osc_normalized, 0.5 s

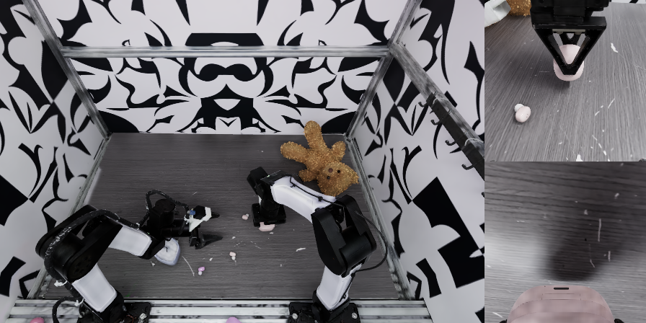R 273 -151 55, 0 0 -100, 13 -99 0, 59. L 247 17 84, 17 -94 -28, -98 -18 0, 78. Camera -116 -61 891, 62 -1 -78, 0 -100 1

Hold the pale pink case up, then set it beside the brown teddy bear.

[-0.004, 0.207, 0.113, 0.047, 0.105, -0.555, -0.15, -0.071, 0.058, 0.075, -0.082, 0.000, 0.252, -0.63]
